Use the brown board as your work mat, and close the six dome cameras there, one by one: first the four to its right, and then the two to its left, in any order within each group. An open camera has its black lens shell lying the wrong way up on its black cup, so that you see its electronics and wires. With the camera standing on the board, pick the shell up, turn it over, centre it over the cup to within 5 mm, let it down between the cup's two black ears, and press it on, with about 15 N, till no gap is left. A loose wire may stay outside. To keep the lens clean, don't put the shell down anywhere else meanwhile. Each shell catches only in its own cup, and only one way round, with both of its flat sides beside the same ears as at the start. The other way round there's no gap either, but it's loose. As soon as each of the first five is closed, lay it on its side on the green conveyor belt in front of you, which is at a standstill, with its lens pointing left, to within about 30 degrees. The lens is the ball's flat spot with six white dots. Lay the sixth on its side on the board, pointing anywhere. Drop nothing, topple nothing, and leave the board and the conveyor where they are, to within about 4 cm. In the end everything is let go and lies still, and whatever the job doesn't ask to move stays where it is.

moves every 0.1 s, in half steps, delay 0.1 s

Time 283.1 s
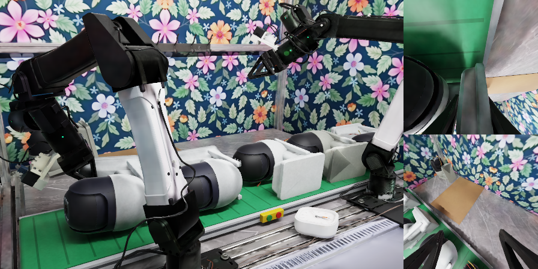C516 R541527508424557532539501592096 L439580424537590523454496589040

L542512480490498477490
L534520485492498483490
L523522488493500487490
L517512494495500491490
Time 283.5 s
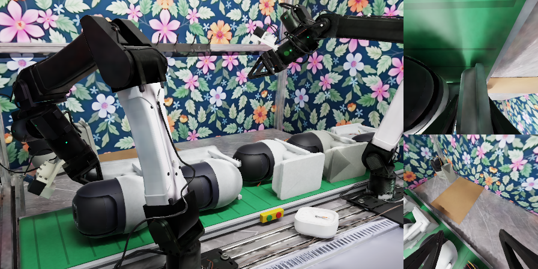C516 R541527508424557532539501592096 L443582422543588521452502588040

L513506495497500492490
L513506495497502494531
L513506495497502494531
L513506495497502494527
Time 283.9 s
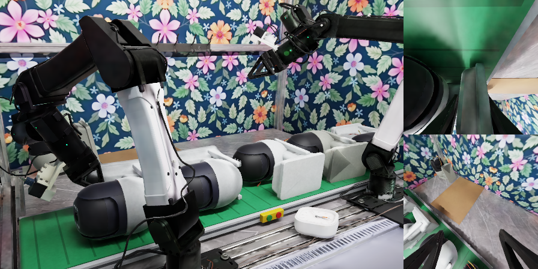C516 R541527508424557532539501592096 L444583422544587521451503587056

L509506495496504496500
L507506495496504498500
L504506496
L502504496
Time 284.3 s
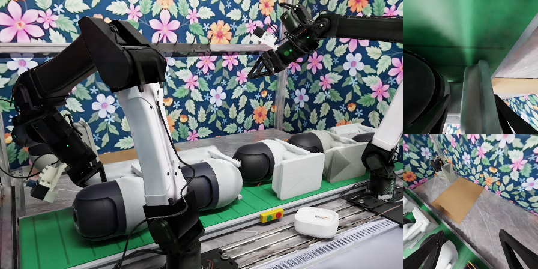C516 R541527508424557532539501592096 L445583422546586521451505587070

L500504496
L498502498
L498502498
hold
hold
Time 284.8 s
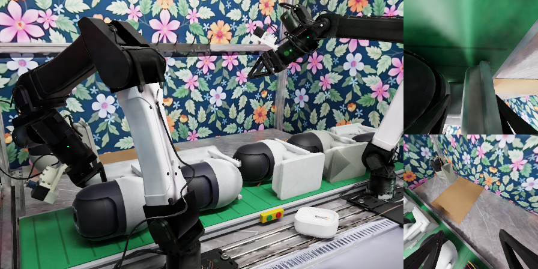C516 R541527508424557532539501592096 L445583422546586520451506587070

hold
hold
L498470500504500504500
L498442502507500511500
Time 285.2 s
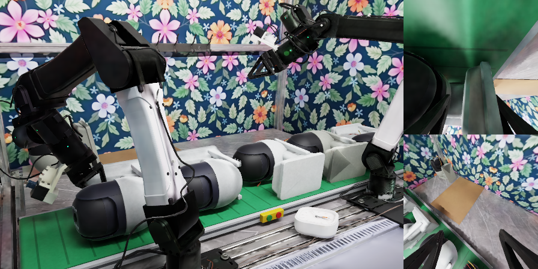C516 R541527508424557532539501592096 L445583421546587520452506587070

L498408502510500517500
L493380505513500526500
L487386505518510536500
L483406504518520542500
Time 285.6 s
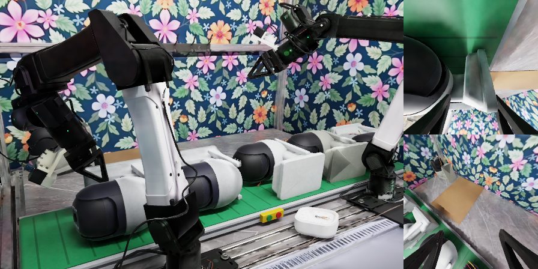C516 R541527508424557532539501592096 L444573422540589523452499588070

L479432512519530548500
L467444525520536556500
L453446545525542567500
L439444564528544575500
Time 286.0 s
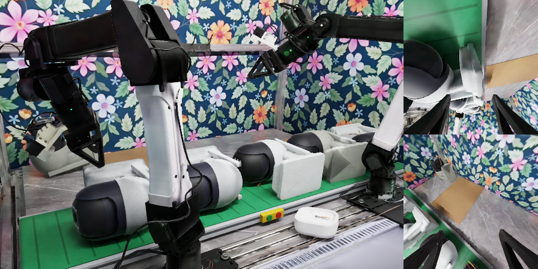C516 R541527508424557532539501592096 L444564423527593524467486593070

L428444589530544580500
L420444608532544582500
L412446629535542584500
L404446645537542584500
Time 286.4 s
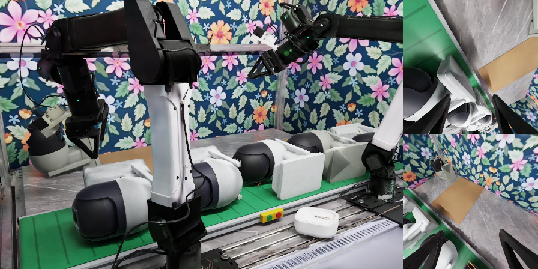C516 R541527508424557532539501592096 L440562433507596528496472596070

L399450658539540587500
L396456668539540585500
L395464674541540587500
L395464672543540587500
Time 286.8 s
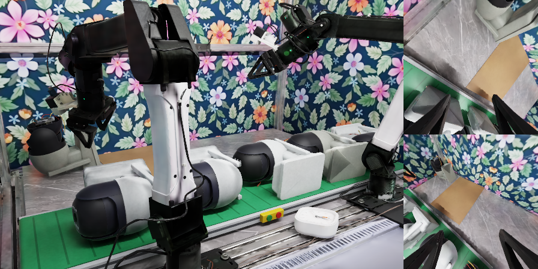C516 R541527508424557532539501592096 L431562453486590540528465589070

L400466664545542587500
L403464659545542587500
L410460645545540585500
L417450636545538583500
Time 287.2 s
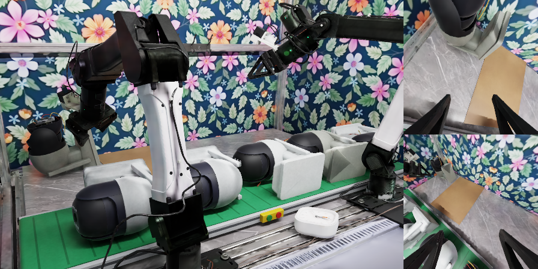C516 R541527508424557532539501592096 L422569473471578555557468575070

L430438611543532573500
L442428594541526565500
L457422568537518548500
L468422551532512538500
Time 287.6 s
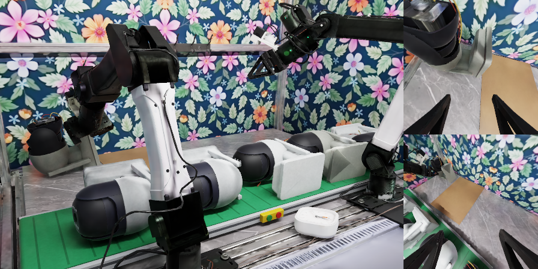C516 R541527508424557532539501592096 L414572485463565566575478563070

L476426538527506529500
L481432532526504523500
L483438528524504519500
L483442526522504518500
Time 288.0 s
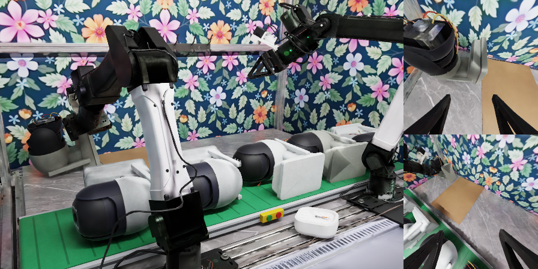C516 R541527508424557532539501592096 L412570487461560569578481560070

L485446525520504516500
L488452521519502514500
L490458517515502512500
L493466511511500507500
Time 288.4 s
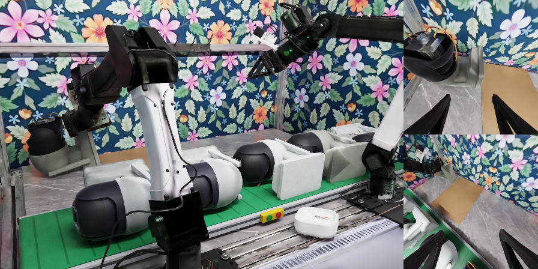C516 R541527508424557532539501592096 L411567489459555573579482558070

L495476508508500505500
L498480504506500503500
L498486502
L498488500
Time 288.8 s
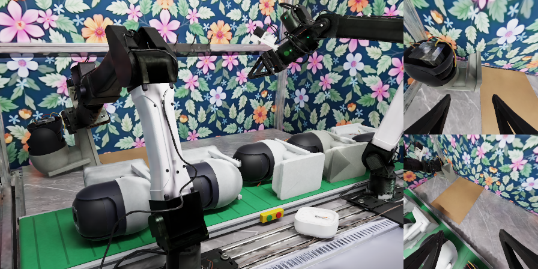C516 R541527508424557532539501592096 L410565490458552575580482557070

L498490500
L500492500
L500492500
L500492500
L500492500
L500492500
L500492500
L500492500
L500492500
L498492500
L498492500
L500494500
hold
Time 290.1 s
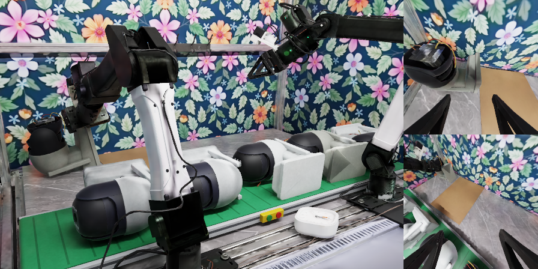C516 R541527508424557532539501592096 L410564491458551575580481557070

hold
hold
L500504498
hold
hold
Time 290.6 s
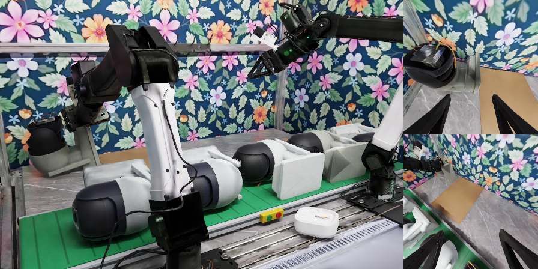C516 R541527508424557532539501592096 L410563491458551575580481557070

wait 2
L492514517500504500500
L484528537500508500500
L476544558500508500500
L471574567496508498500
